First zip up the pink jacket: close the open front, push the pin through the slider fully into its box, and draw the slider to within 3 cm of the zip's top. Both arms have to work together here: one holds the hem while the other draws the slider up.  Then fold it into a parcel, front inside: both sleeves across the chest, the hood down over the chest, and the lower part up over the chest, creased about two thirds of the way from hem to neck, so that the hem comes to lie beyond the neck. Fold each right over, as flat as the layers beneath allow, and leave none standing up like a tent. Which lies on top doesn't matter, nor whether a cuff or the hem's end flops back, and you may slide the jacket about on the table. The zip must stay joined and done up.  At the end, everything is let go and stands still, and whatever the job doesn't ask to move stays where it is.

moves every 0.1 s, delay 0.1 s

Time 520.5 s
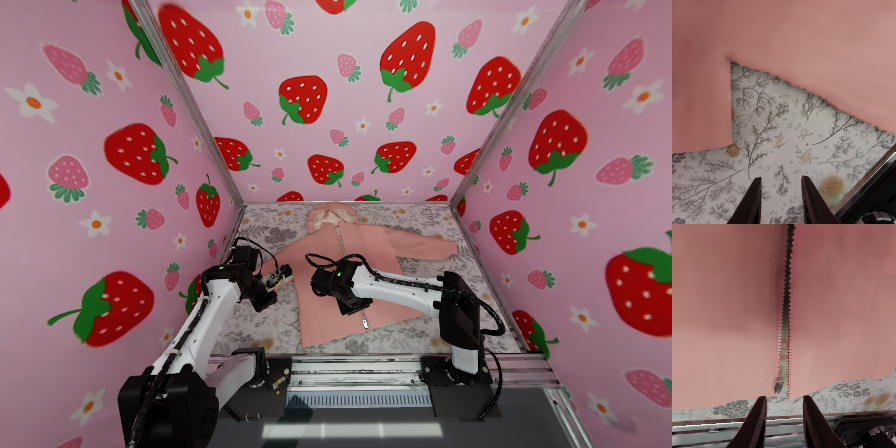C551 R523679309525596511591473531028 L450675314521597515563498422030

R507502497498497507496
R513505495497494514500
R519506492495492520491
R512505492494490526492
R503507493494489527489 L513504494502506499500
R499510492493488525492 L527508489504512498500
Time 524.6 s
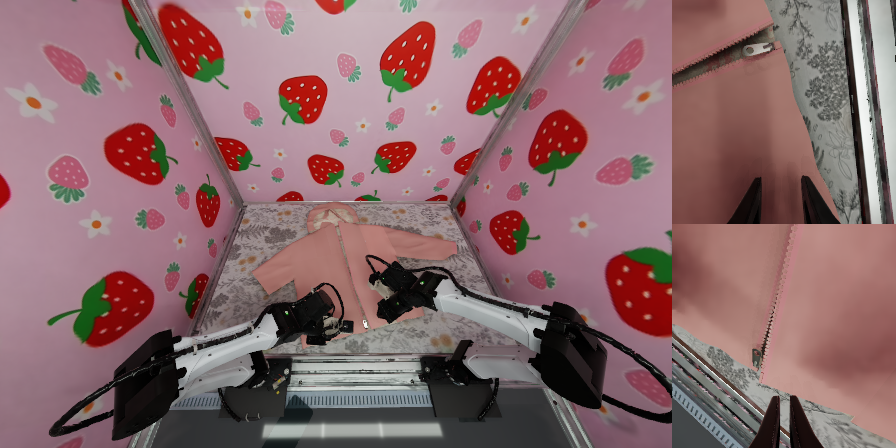C551 R541684303463593495578534552009 L501688294547587511494516401030

hold
R502505500 L501508500
R503510500 L502515500
R504514499500501500500 L503521500
R503515500 L505521501501501499500
R500512504 L507511503502501497500
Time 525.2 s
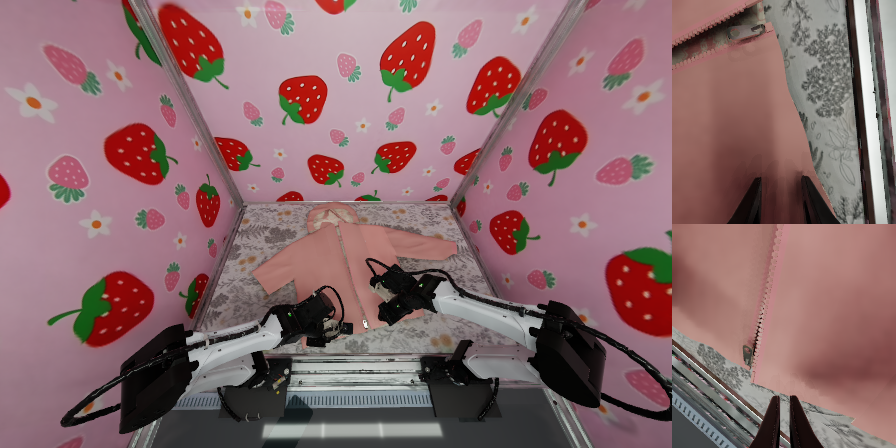C551 R543689301465593493579533552009 L501695293545589510494514401030

R498510508 L506504503502501497500
R496509510 L506498502501501497500
R497509510 L503499501
R498507512
R499504514
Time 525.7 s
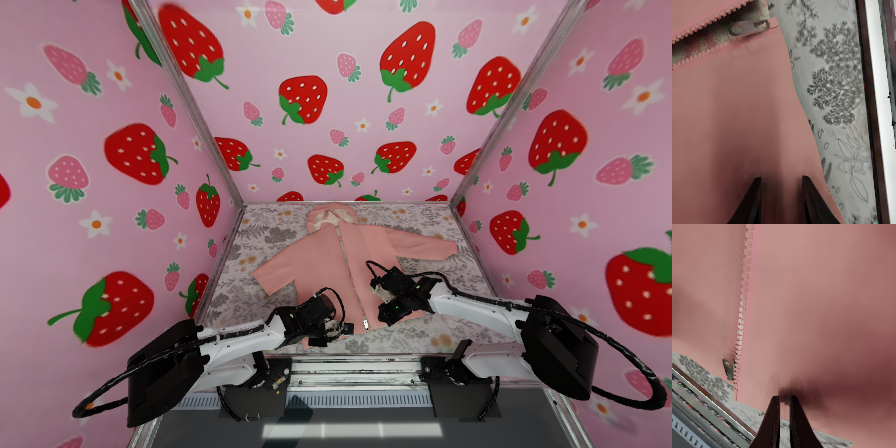C551 R544694304465594494580533549009 L502696294547587512494516401030

R498501515502498502500
R496498514502498502500
R493496514502497503500
R492494515502497503500
R492495515502497503500
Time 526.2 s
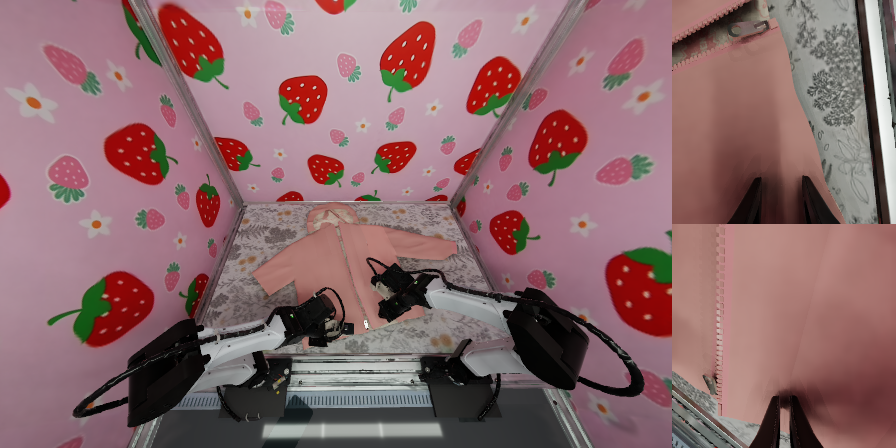C551 R544695307466594494581533549009 L502696294548587511494516401030

R492495514502498503500
R492495511502498503500
R492495512502498503500
R491495513502498502500
R491495512502498502500
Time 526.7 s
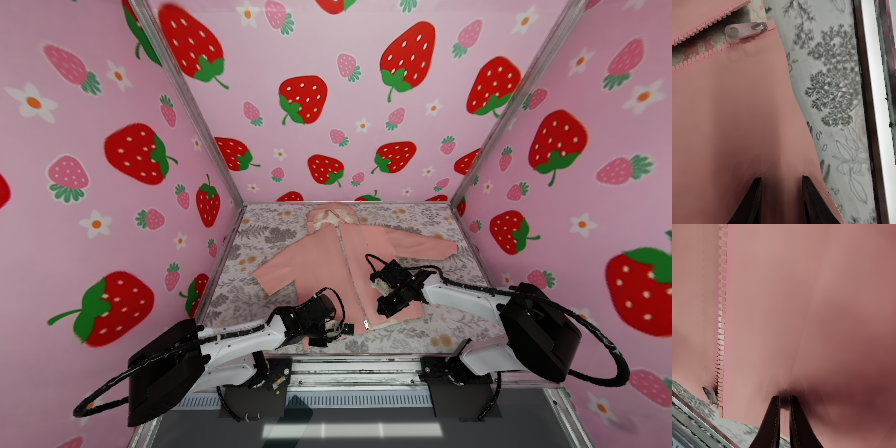C551 R543695310466594494581533549009 L502696294548587511493516401030

R493495510502498502500
R495496507502498502500
R495496506502498502500
R495495506502498502500
R495495506502498502500
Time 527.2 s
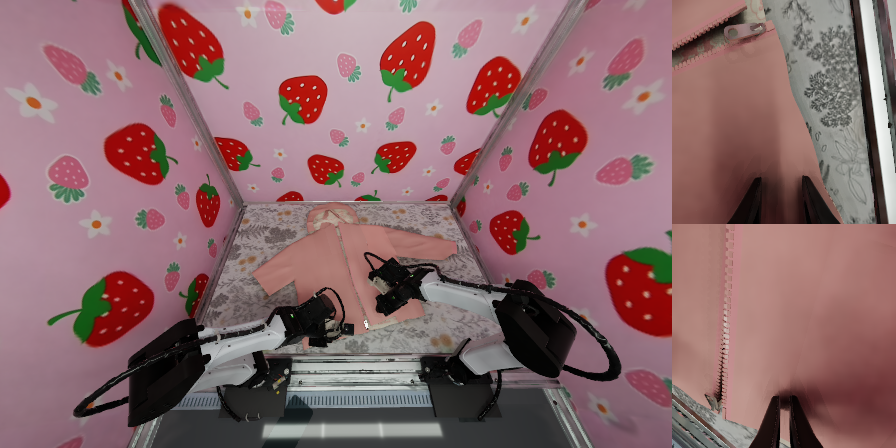C551 R543695311466594494580533550009 L502696294548587511493516401030

R495496506501498502500
R496496504
R497497502
R498498499
R499499499
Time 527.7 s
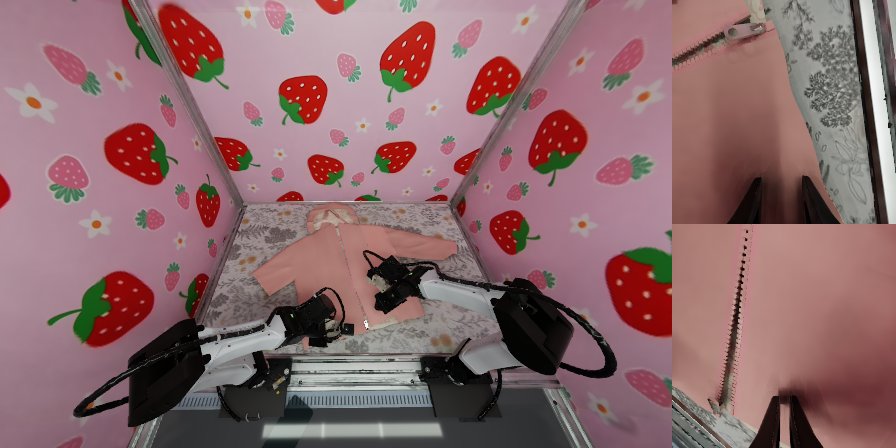C551 R542694312465593494579533552009 L502696294548587511493516401030

hold
hold
hold
R499500502 L500501500
R499501504 L500503500
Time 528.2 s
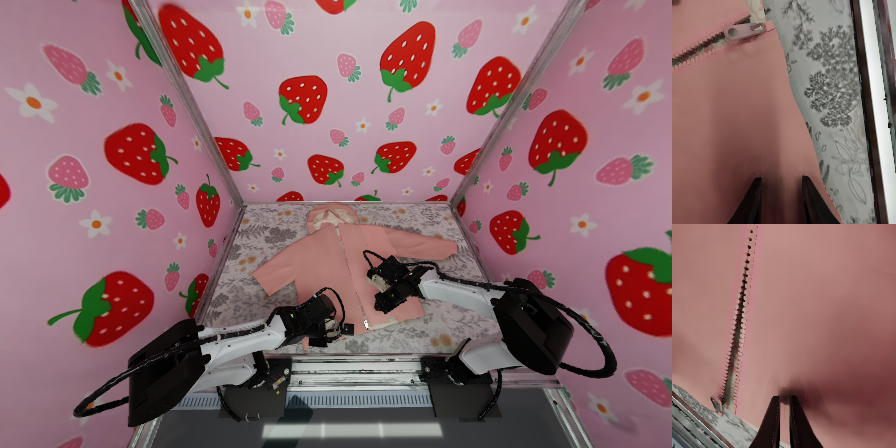C551 R541694312464593494579534552009 L502696294548587511493516401030

R498501507 L500503500
R498503507 L499503500
R497503507 L499502500
R498502504 L499502500
R499501502 L499502500
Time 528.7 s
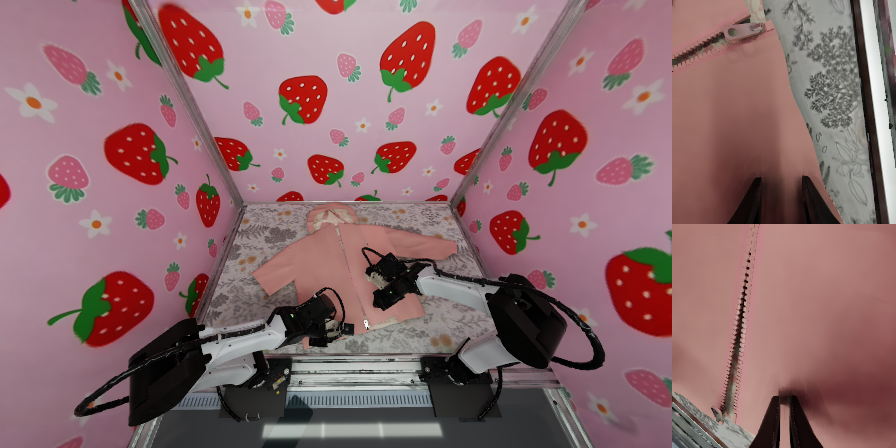C551 R540694315464593494579534551009 L503696294548587510493516401030

L499502500
L499502500
L499502500
L499502500
L498502500
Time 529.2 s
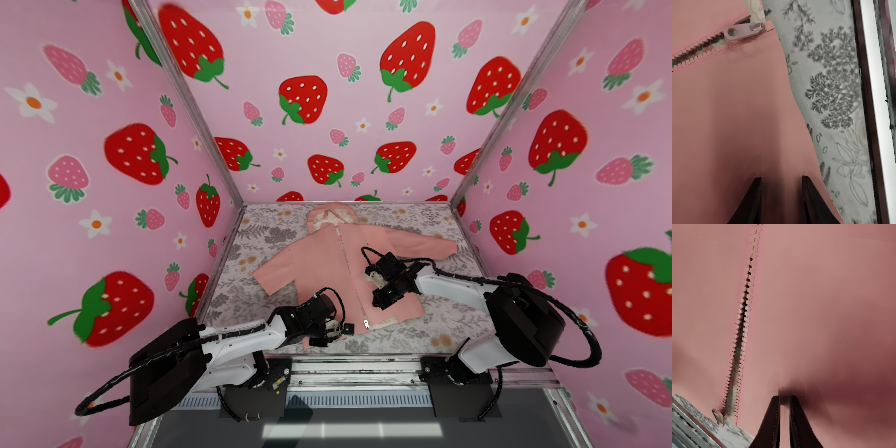C551 R540695315464593494579534552009 L503696294548587511493516401030

L498502500
L498502500
L498502499
R500503501 L498502499
R500505501 L498502499
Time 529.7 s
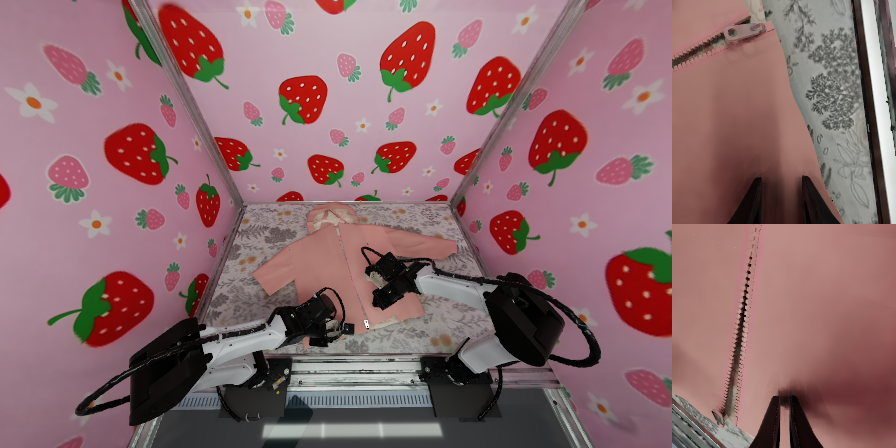C551 R540695315464593494579534551009 L503696294549587511493516402030

R500504501 L498502499
R500502501 L498502500
R500502501 L497502500
R500502501 L498502500
R500502501 L498502499
R500502501 L498502499
R500502501 L498502499
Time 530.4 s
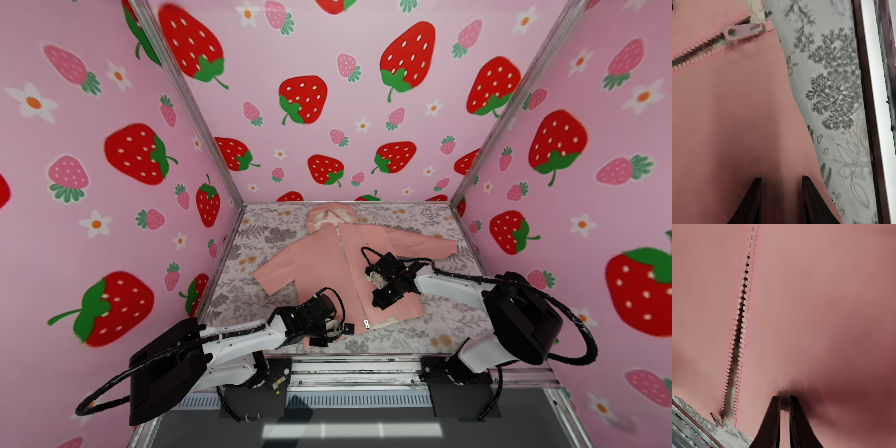C551 R540695316464593494579534551009 L503696294549587511493516402030

R501502500 L498502499
R501502500 L498502499
R501502500 L498502500
R501502499 L498502500
R502502499 L498502500
R502502499 L498502499
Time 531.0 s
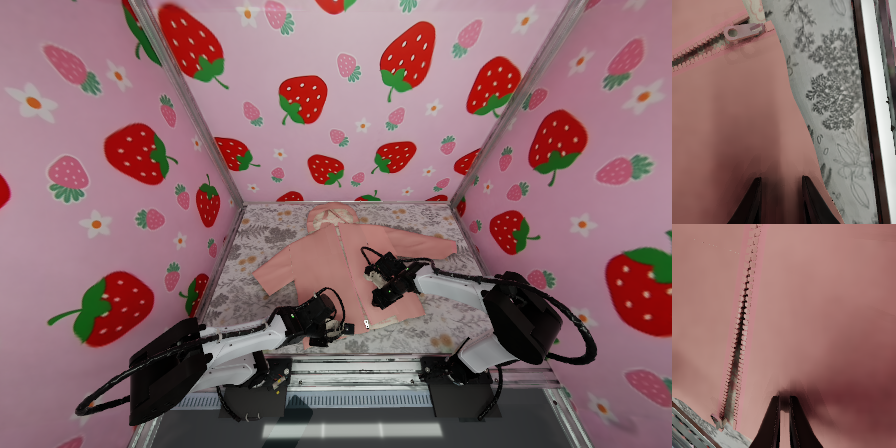C551 R539695316463593494578535552009 L503696294549587511493516402030

R502502499 L498502499
R502502499 L498502499
R502502499 L498502500
R502502499 L498502500
R502502498 L498502499
R502502498 L498502499
R502502498 L498502499
R501502501 L497502500
R500502504 L498502500
R500502504 L498502500
R500502506 L498502499
R500502506 L498502499
R501502505 L498502499
R501502502 L498502499
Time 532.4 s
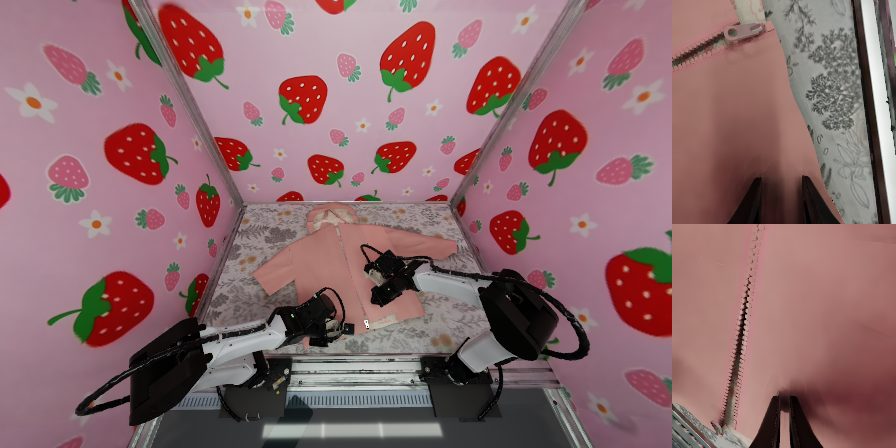C551 R539695319462592495578535552009 L503696294549587511493516402030

R502502499 L498502500
R502502499 L497502500
R502502499 L498502499
R502502499 L498502499
R502502499 L498502499
R502502499 L498502500
R502502499 L498502499
R500502498 L498502499
R498502497 L498502499
R498502494 L497502500
R499501492 L497502500
R499501492 L498502500
R500502489 L498502499
R502502487 L498502499
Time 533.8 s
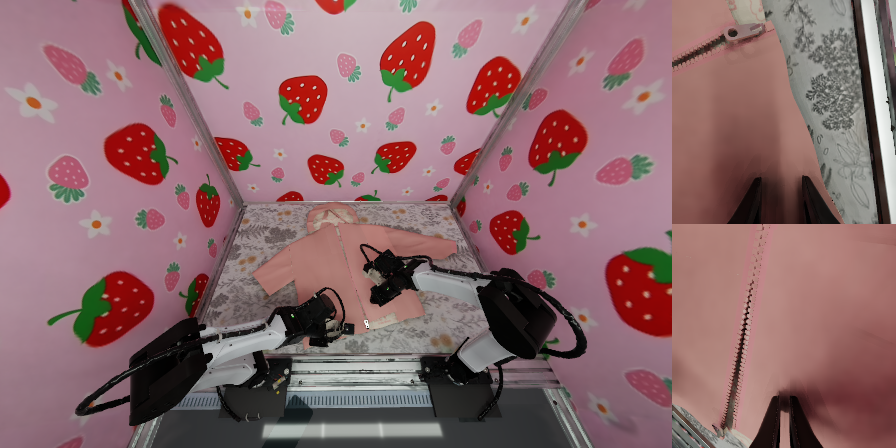C551 R538695318461592495578535552009 L503696294549587511493516402030

R503502487 L498502499
R504502488499501497500 L498502499
R504502489498501497500 L498502499
R505502489497501497500 L498502499
R505502489497501497500 L498502499
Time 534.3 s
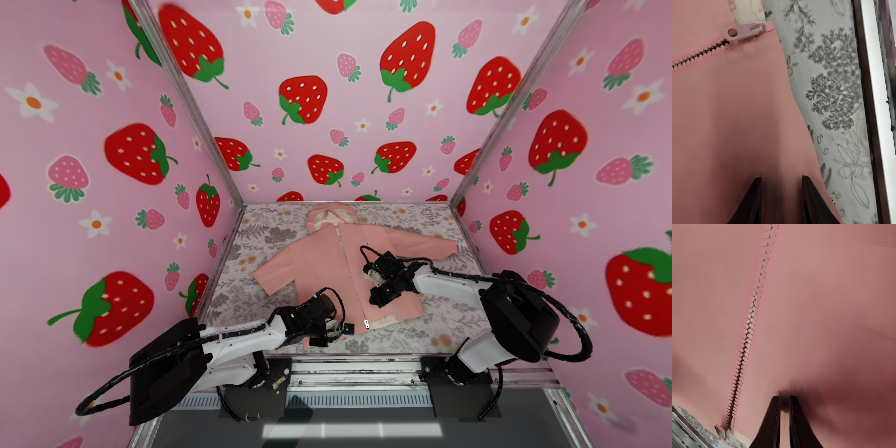C551 R537695318460592497578535552009 L503696294549587511493516402030

R505502489497501497500 L497502500
R505502489497501497500 L497502500
R505502489497501497500 L498502500
R505502489497501497500 L498502499
R506502486497501496500 L498502499
R506502483497501496500 L498502499
R507502480497501496500 L498502499
R508502478496501496500 L498502499
R509502481496501496500 L498502499
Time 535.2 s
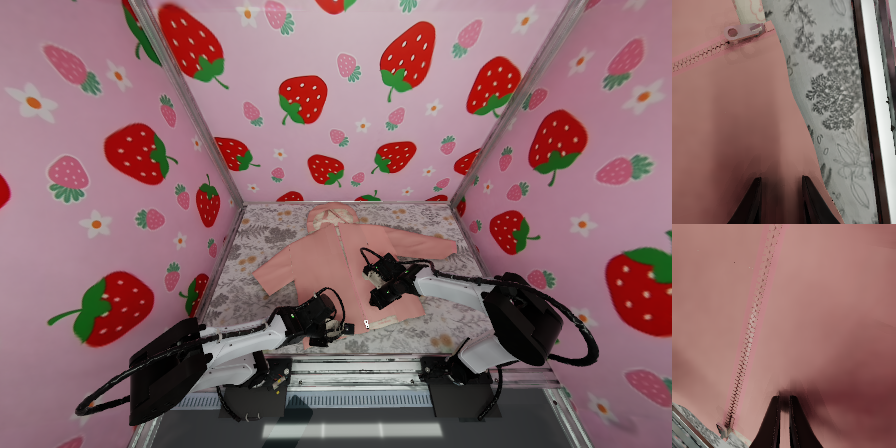C551 R537695316460592497577535553009 L503696294549587511493516402030

R509502482496501496500 L498502500
R509502481496501496500 L498502500
R509502481496501496500 L498502500
R509501481496501496500 L498502499
R510501481496501496500 L498502499
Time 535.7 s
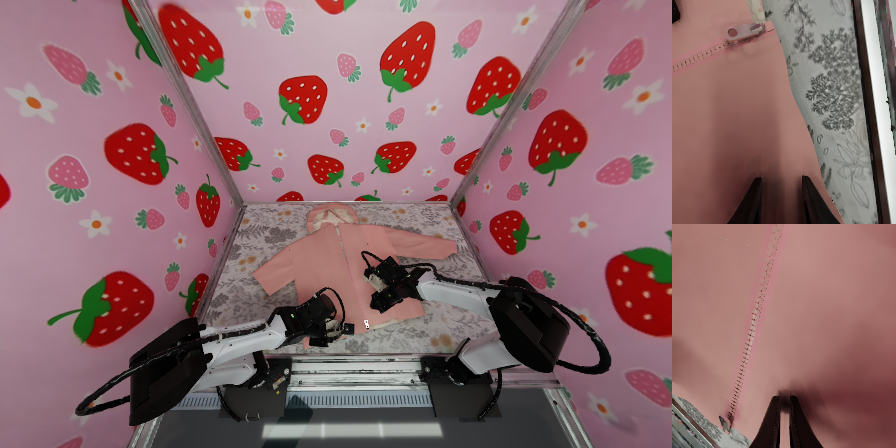C551 R538695313459591498577536553009 L503696294549587511493516402030

R509501481496501496500 L498502499
R509502482496501496500 L498502499
R508502485496501496500 L498502499
R508502487496501496500 L497502500
R508502487496501495500 L497502500
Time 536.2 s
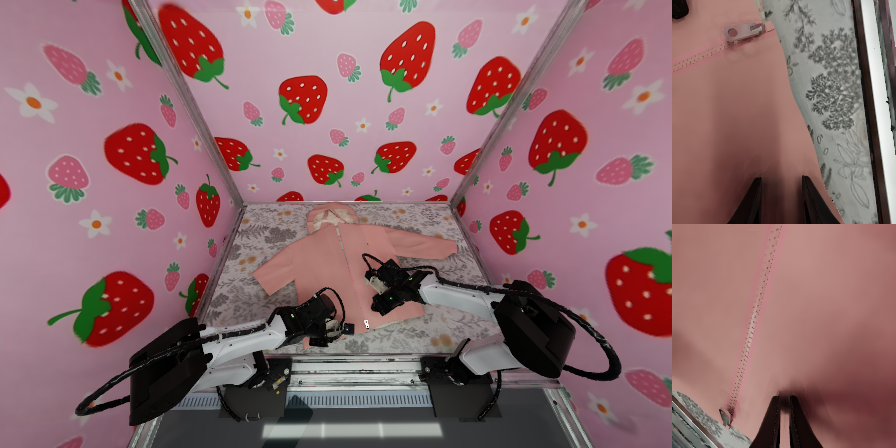C551 R538695312460591498577535553009 L503696294549587511493516402030

R508502487496501495500 L497502500
R507501489496501496500 L498502499
R506501492497501497500 L498502499
R505501496498501498500 L498502499
R503501497 L498502499
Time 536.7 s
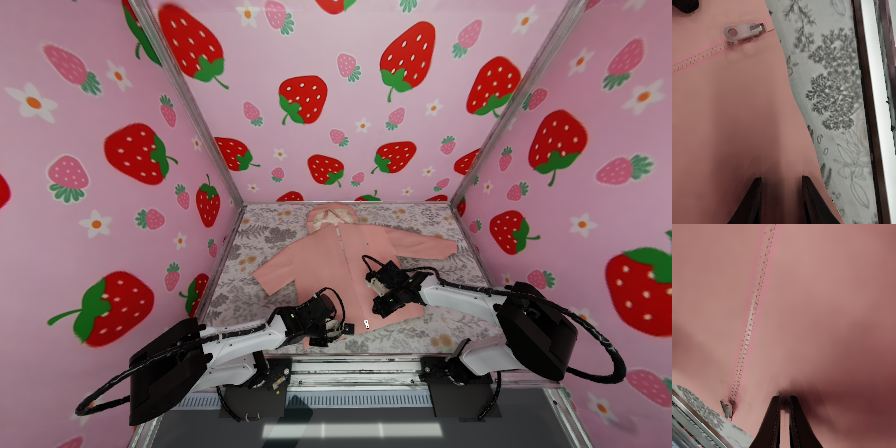C551 R539695309462592496578535551009 L503696294549587511493516402030

R503501498 L498502499
R502501499 L498502499
R502501499 L498502499
L498502499
L498502500
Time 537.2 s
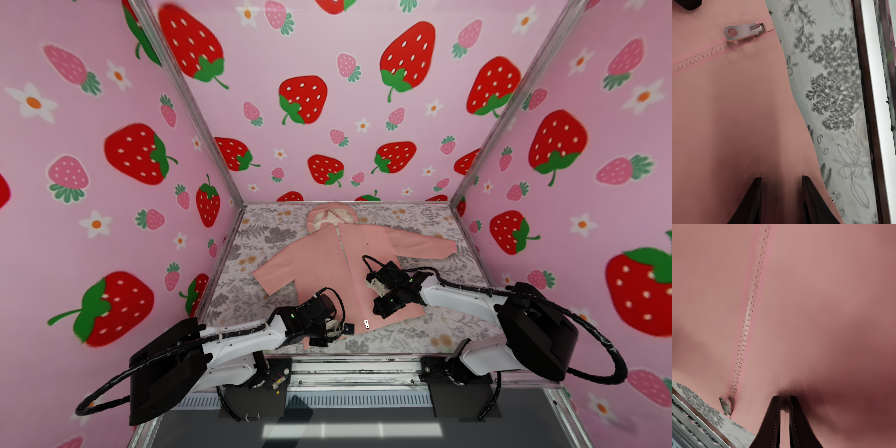C551 R540695309462592495579535551009 L503696294549587511493516402030

R501493500 L498496501
R501486500 L498491501
R500479501 L499485502
R495471505 L499480502
R503472512503503506500 L502475504
R513475516502506509500 L505472507
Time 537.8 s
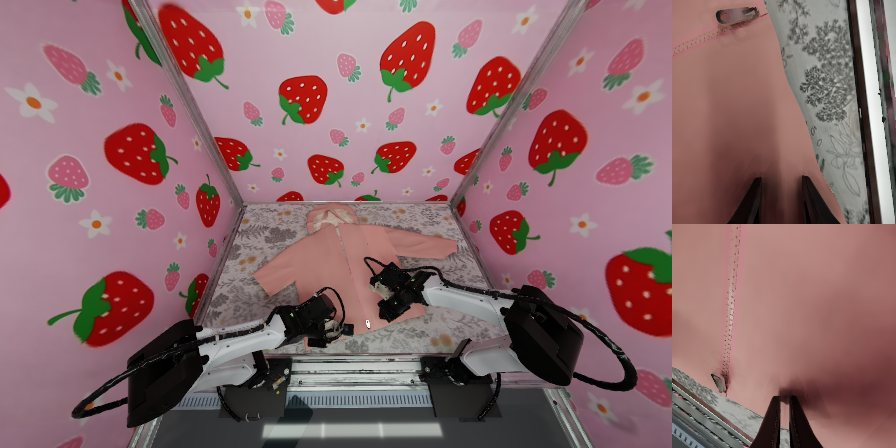C551 R546692305470595490582531547009 L501694293546588509493514401030

R516481516502507510500 L506475507502500498500
R522487512500507511500 L509480507503494497500
R523489509499505512500 L512484507504488495500
R517488509500503512500 L513485508504486494500
R519488511501504512500 L516485509504482492500
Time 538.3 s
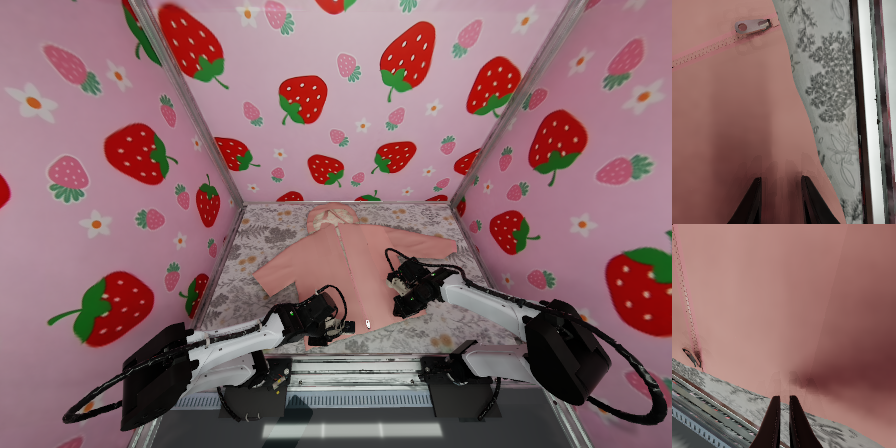C551 R560691307466594489588535532009 L502692293544589512499514401030

R522488511502504513500 L516486511505479492500
R519489510502503512500 L515487510504480492500
R507490511504500511500 L516488511505478491500
R494491511506496509500 L516489513505475491500
R489492511507495509500 L518490512505472490500
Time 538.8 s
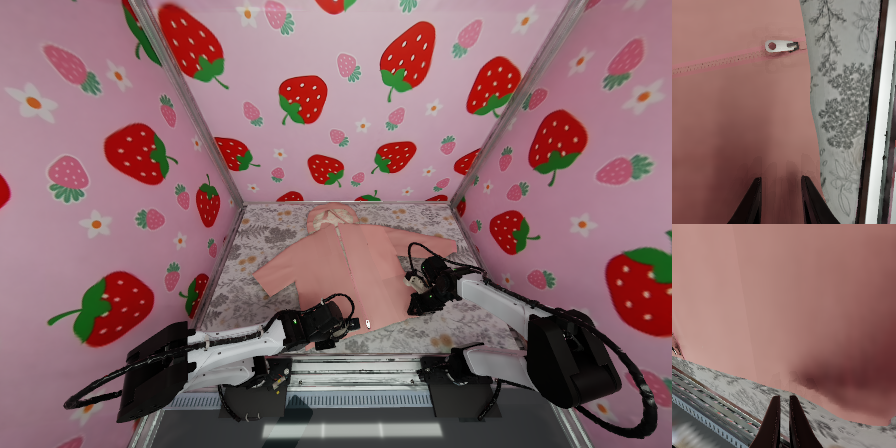C551 R569691306461591488588541523009 L506691294544586524519517403030

R489494513507497508500 L518489513505470490500
R490495514507498508500 L519487514505469489500
R490495515507498508500 L521484516506468488500
R489495517508498508500 L524480517507468486500
R489495518508498508500 L526478517507468485500
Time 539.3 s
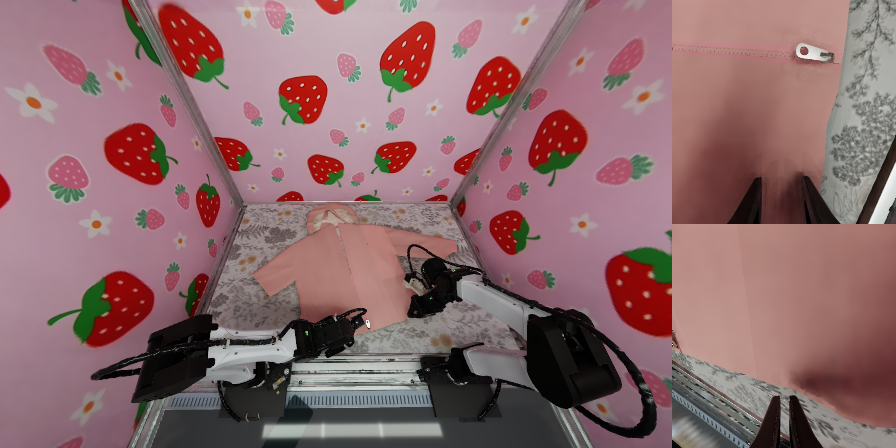C551 R569692305461591487588541525009 L510693295535584542551520416030

R489496518508498508500 L524478516507468485500
R489497518508499507500 L523480515507468486500
R489497518508499507500 L520481514507468487500
R489497519508499507500 L517483513507468489500
R490497519508499507500 L514484512506468490500
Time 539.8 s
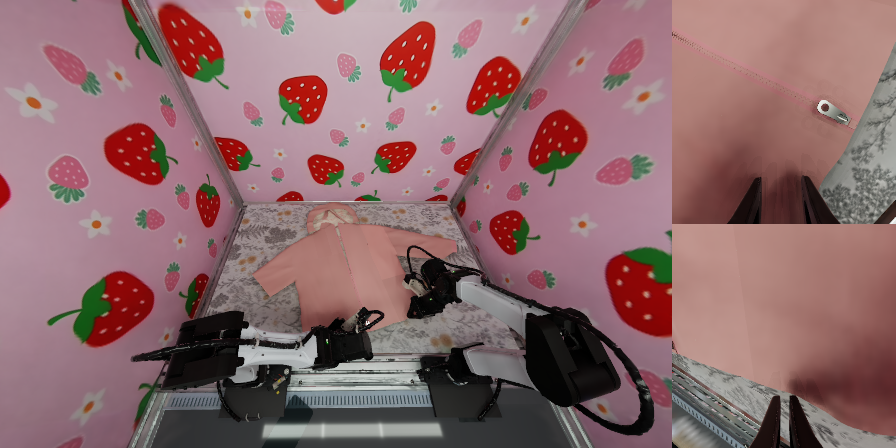C551 R569693305461591487587541525009 L518691297527578556578517439030

R490497519507499507500 L512485512506468491500
R490497519507499507500 L510485511507469491500
R489497519508499507500 L509486510507469492500
R489496519508499508500 L507487509507470493500
R489496519508499508500 L506487508507470493500
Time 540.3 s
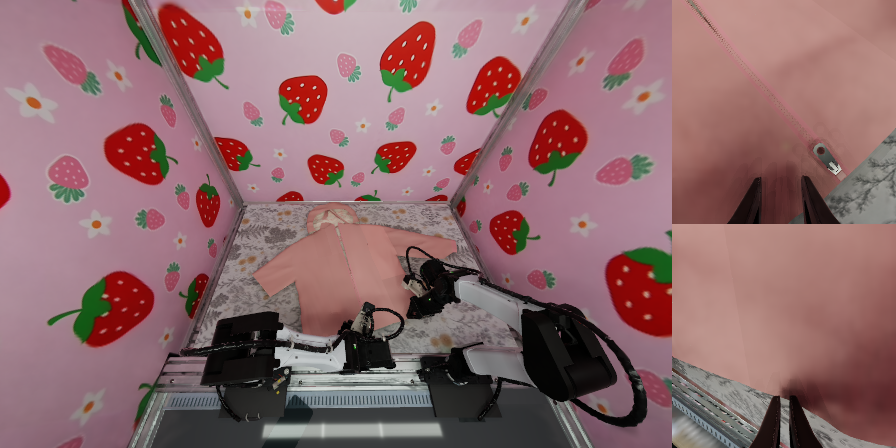C551 R569695305461591486588541525009 L524690299512575565595511470030

R489496519508499508500 L504487508507470494500
R489497519508499507500 L503488507507471495500
R489500518508499507500 L502488507507473496500
R490502519508499507500 L499488506507476497500
R490503519508499507500 L496488506507479499500
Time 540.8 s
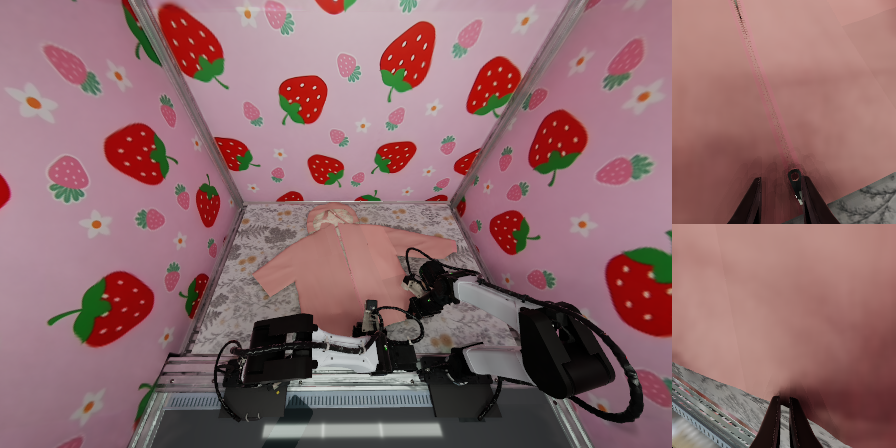C551 R569697305461591486588542525009 L530690300498573568600503500030

R490503520508499507500 L496487505507481500500
R490505519508499507500 L496487505507483500500
R491508519508499506500 L497487505507483501500
R492509519508499506500 L494488505506487502500
R493509518508499504500 L493488504506491503500
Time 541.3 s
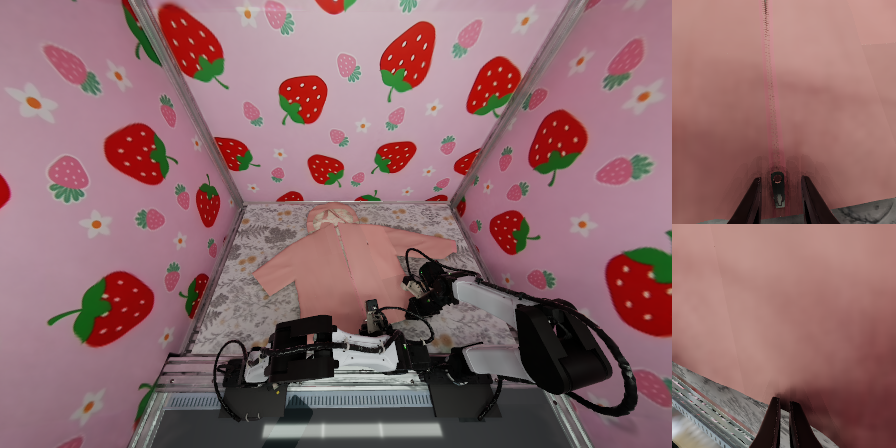C551 R568697305457589486586545524009 L533690301487572568598498521030

R495509518509499503500 L489488504505495504500
R496508518509498502500 L491488504505498504500
R497508518509498502500 L494488504504499504500
R497508517509498501500 L495489504504500504500
R497508518509498501500 L495490504504500504500
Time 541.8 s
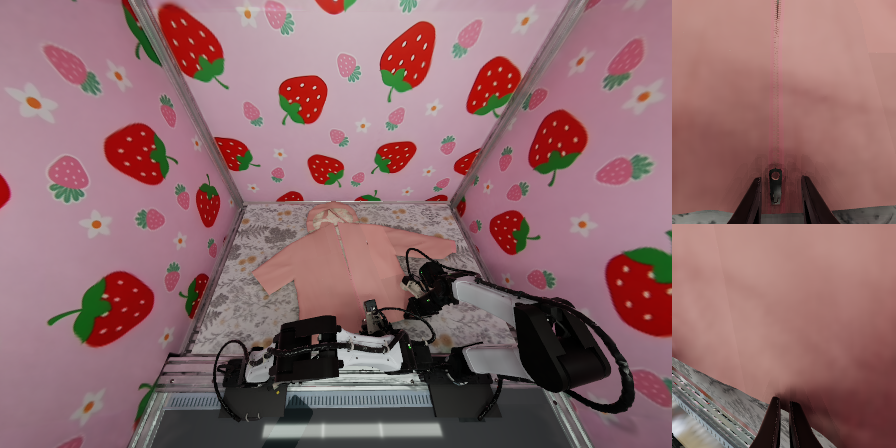C551 R567697305455588486585547523009 L531689301483570569597498525030

R497508518509498501500 L495493503503500504500
R497508517509498501500 L496496502502500503500
R497508517509498501500 L498498501
R497508518509498501500
R497508518509498501500
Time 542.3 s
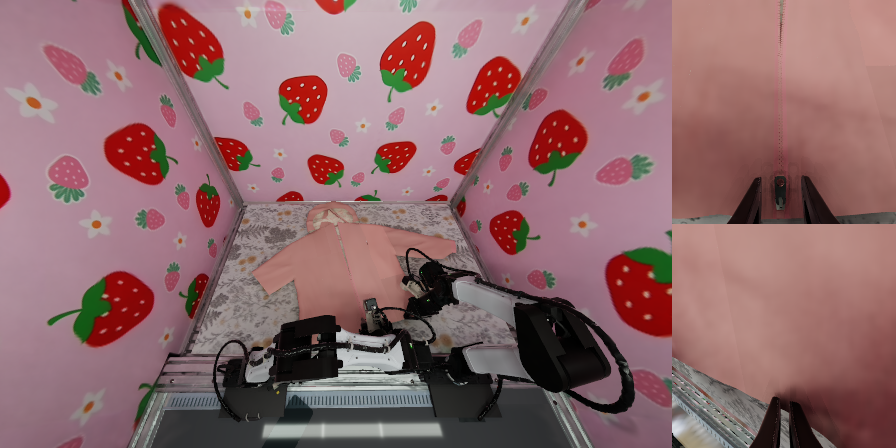C551 R567697305455588486585547523009 L530687302481568571597500526030

R497508517509498501500 L501502499
R497508517509498501500 L501502499
R497508518509498501500
R497508518509498501500
R497508518509498501500
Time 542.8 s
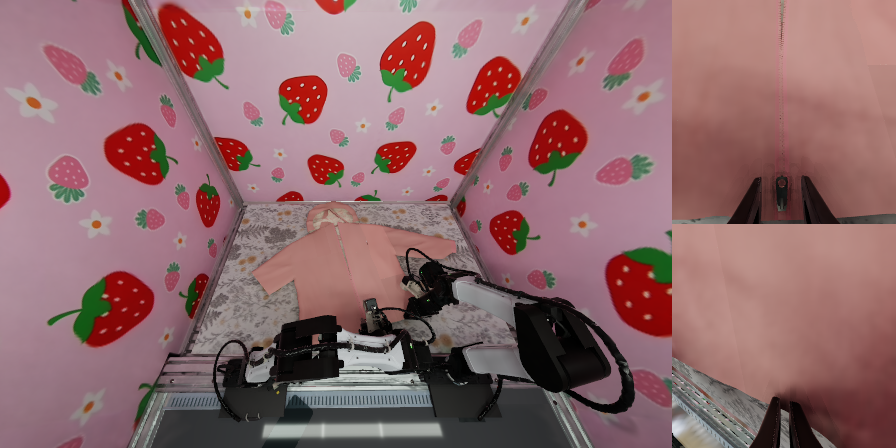C551 R567697305455588486585547523009 L530687302481568571597501526030

R497508517509498501500
R499502512509498501500
R500496506509498501500 L501502500
R500492507508498501500 L501503500
R499488509507498501500 L501504500
R498485512506498502500 L501505500
R495481515507498503500 L500505500
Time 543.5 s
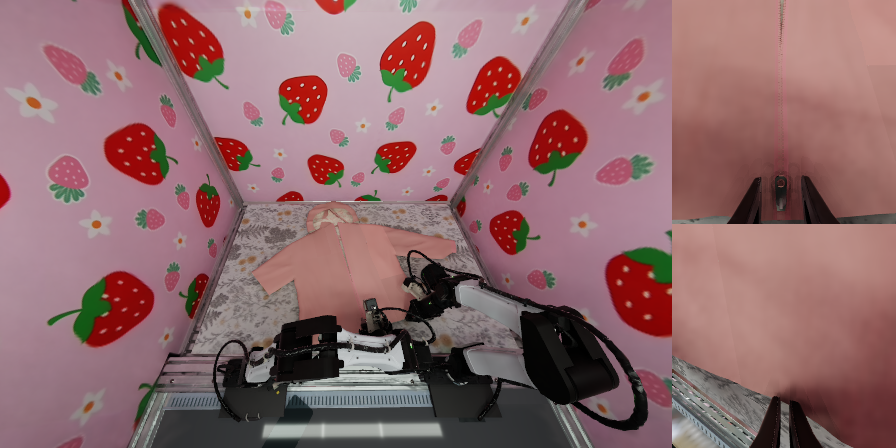C551 R569696302458590486586544524009 L530688302481568571597501526030

R493482523508498504500 L500506500
R491483530509499504500 L499506500
R490486533509499504500 L499507500
R489489533508499504500 L498507500
R490493528508499504500 L497507500
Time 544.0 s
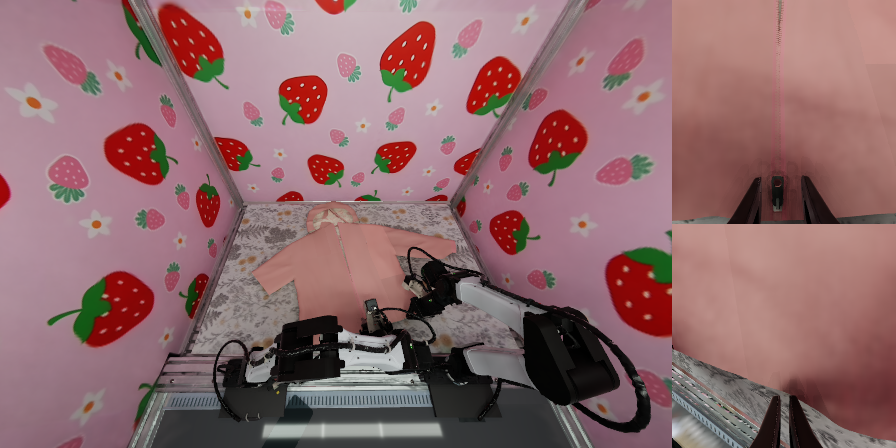C551 R569694305458590486587544524009 L531688302482568571597500526030

R491496525508499505500 L497507500
R492499523509499505500 L496508500
R491501523509499505500 L496508500
R492502522509499505500 L496510500
R492503521509499505500 L496510500
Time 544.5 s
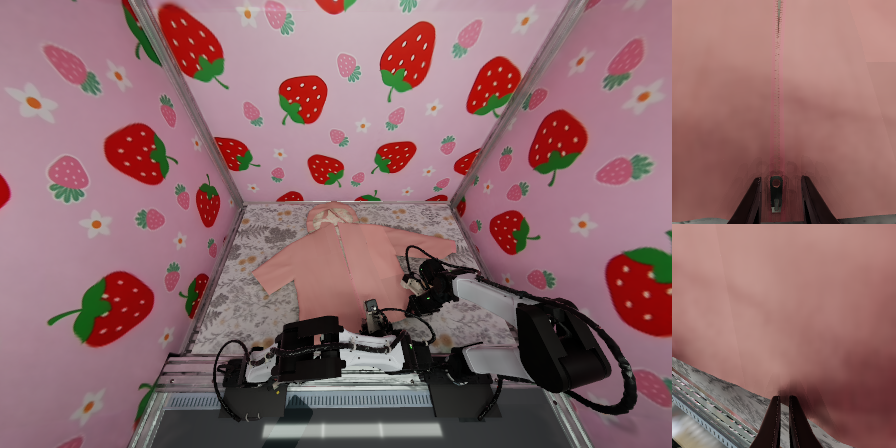C551 R568696306459590485587544524009 L531689302482568571597499526030

R492503521509499505500 L496511500
R492504522510499505500 L496511500
R492505521509499505500 L497512500
R492508521509499505500 L497512500
R493508520509499504500 L496510500
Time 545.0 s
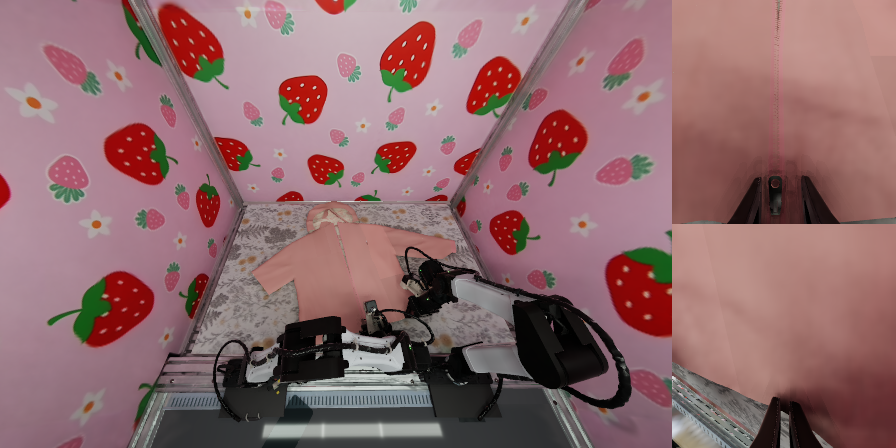C551 R568697306457589485586545524009 L531692302482568571597500526030

R494508520509499504500 L496507500
R495508520509499503500 L496505500
R495508520509499502500 L497504500
R496508519509499502500 L496504500
R496508519509499502500 L497504500
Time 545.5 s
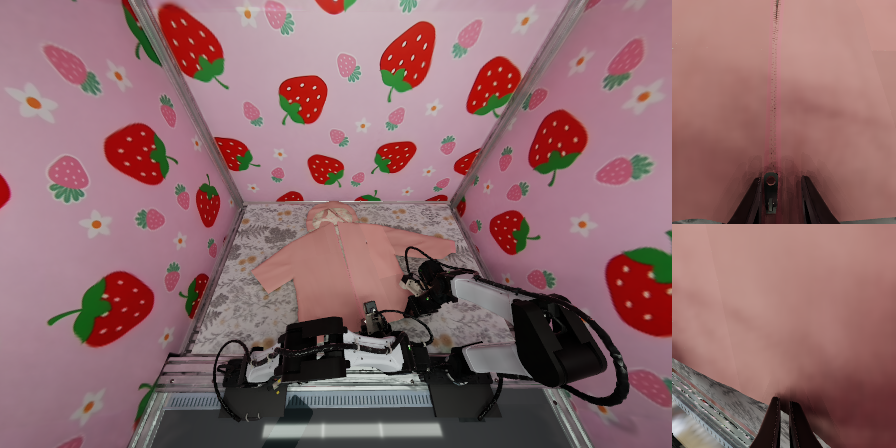C551 R567697306456589485585546523009 L530693302481568571597500526030

R496508519509499502500 L498502500
R497508519509499501500
R497508519509499501500
R497508519509499501500 L498501501
R497507519509499502500 L497501502
R496507519509499502500 L496500502
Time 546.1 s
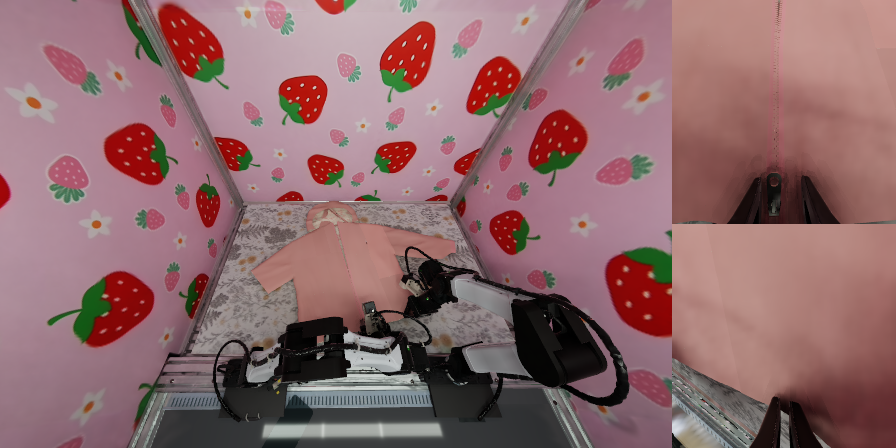C551 R567697306456588485585547523009 L529694302481568571597500526030

R496507519509499501500 L496499503
R497508519509499501500 L498498502499501500470
R497508519509499501500 L499497501499501499470
R496507519509499502500 L501496500498500499488
R497507519509499501500 L502496500498500498490
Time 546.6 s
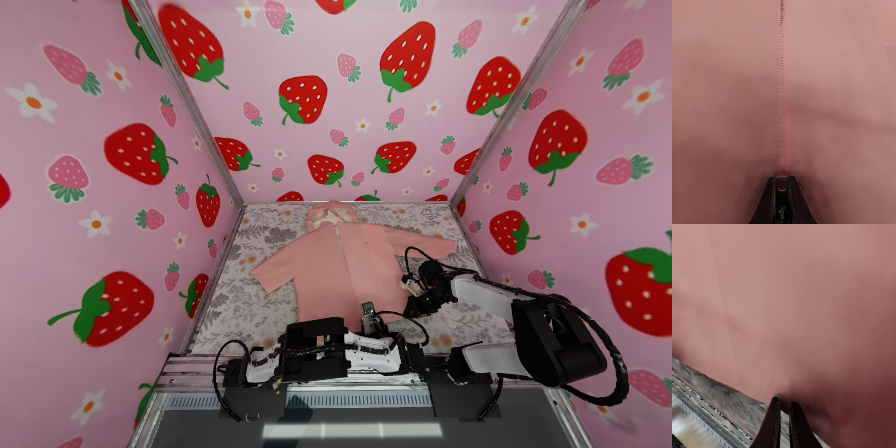C551 R567697306455588485585547523008 L528695302480567572597502525011

R497507519509499501500 L502496500498500498490
R497507519509499501500 L502496500499500498490
R497507519509499501500 L502496500
R497507519509499501500 L502496500
R497507519509499501500 L502496500
R497507519509499501500 L501496500
R497507519509499501500 L502497500
R497507519509499501500 L501498500
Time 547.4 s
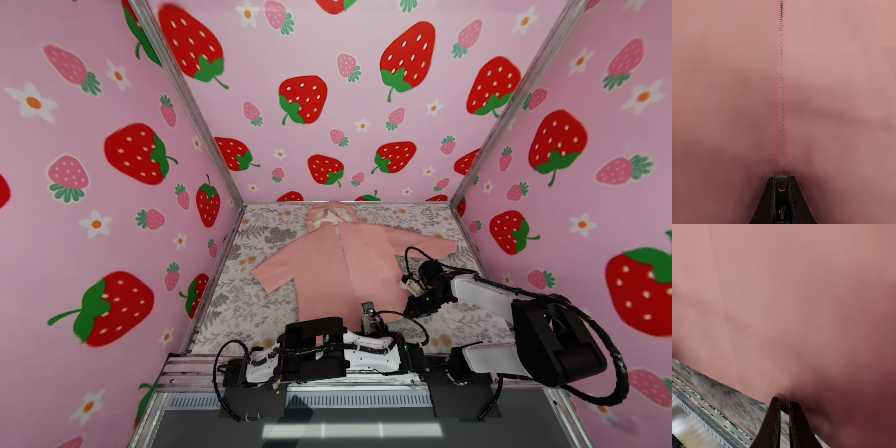C551 R567697306455588485585547523008 L528694302481567571597501525011

R497507519509499501500
R497507519509499501500
R497507519509499501500
R497507519509499501500
R497507519509499501500
R497507519509499501500
R497507519509499501500
R497507519509499501500
R497507519509499501500
R497507519509499501500
R497507519509499501500
R497507519509499501500
R497507519509499501500
R497507519509499501500
R497507519509499501500 L501499503
R497507519509499501500 L500498507
R497507519509499501500 L499497510
R497507519509499501500 L498497513
R497507517509499501500 L498497514
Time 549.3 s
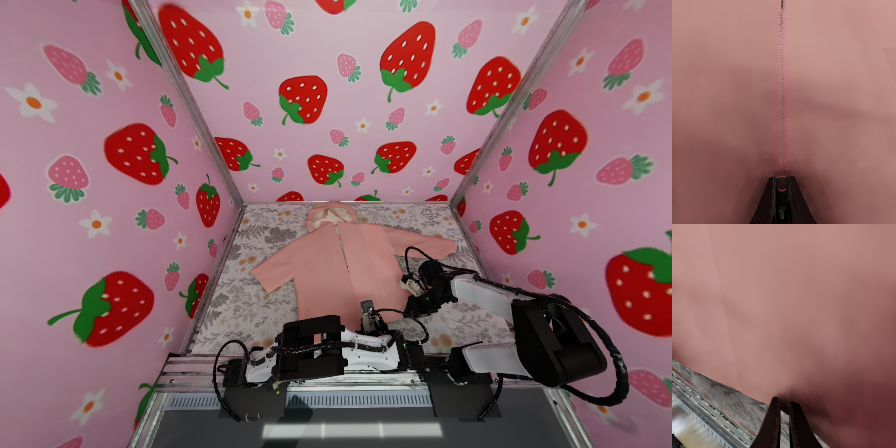C551 R567697306455588486585547523008 L528693304481569570597501525011

R498507515509499501500 L498497515
R499507514509499501500 L496497526
R499507512508499501500 L493497538
R499507512507499500500 L494497534
R500507510507499500500 L494497537504501500490
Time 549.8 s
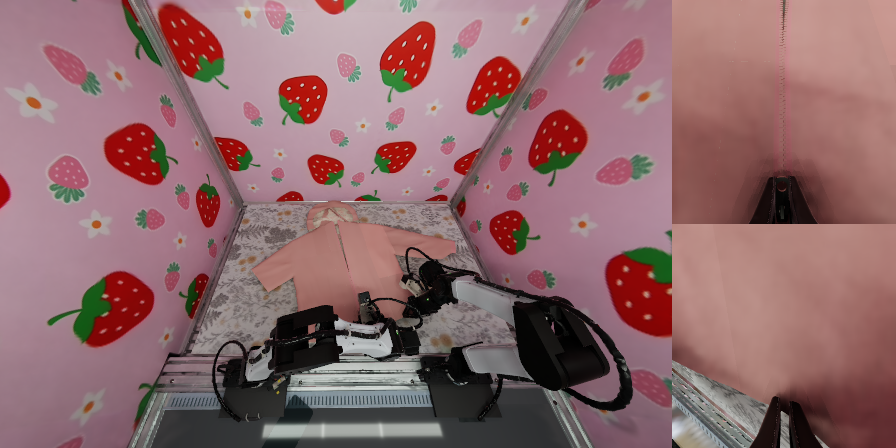C551 R567697306454588488585548524008 L525693312481570569597501526011

R501507509506499500500 L494498539504502501490
R501507508506499500500 L496498532504502501490
R501507507505499499500 L494496537505502502490
R502507505505499499500 L493496541506502502490
R502507505505499499500 L494496533505502502490
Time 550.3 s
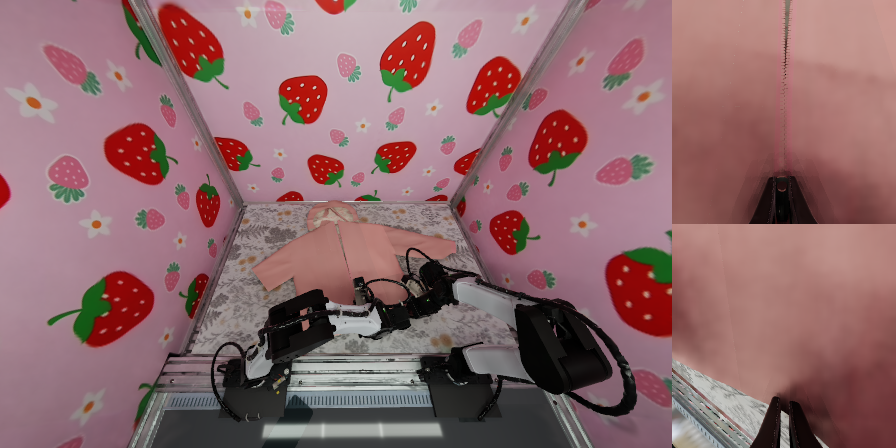C551 R566697306454588489584548525008 L523694324481570569597500526011

R502507506504499499500 L493495538506502503490
R502507506504499499500 L493495540506502503490
R502507506503499499500 L493495534506501503490
R502508506503499499500 L492495537506501503490
R502507506503499499500 L491495540506501503490
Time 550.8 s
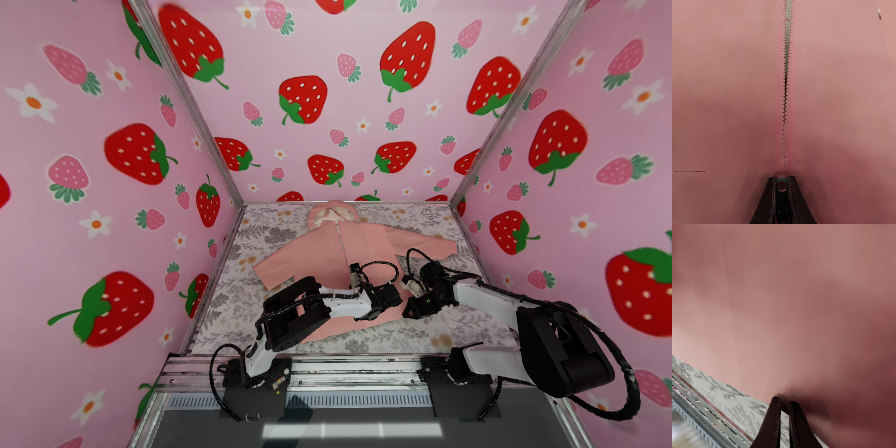C551 R566697306453588490584548526008 L520693336481569570597501525011

R502507506503499499500 L493496533505501502490
R502507506503499499500 L492497537505501502490
R502507506503499499500 L490498540505501503490
R502507506503499499500 L492498534505501503490
R502507506503499499500 L491499538505501504490
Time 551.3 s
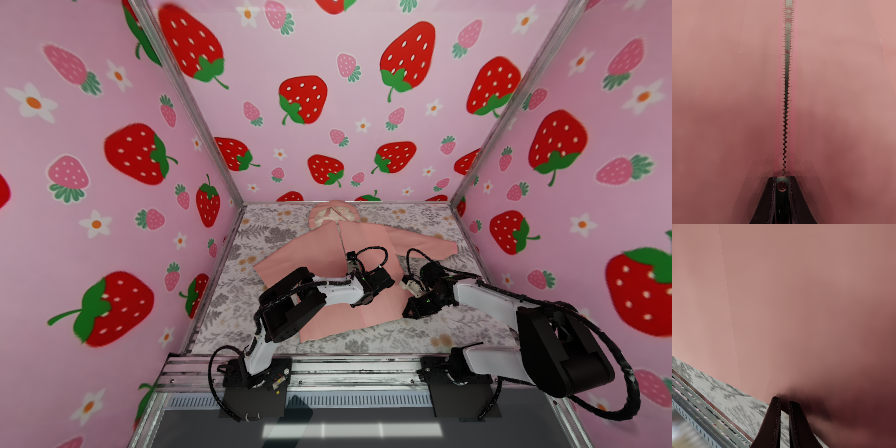C551 R566697306453588490584548526008 L517692350484568572597498524011

R502507506503499499500 L490500542505500505490
R502507507504499498500 L491502535505500505490
R502507507504499498500 L490504540505500506490
R502507507503499498500 L489505543505500506490
R502507507503499498500 L490505537504500506490
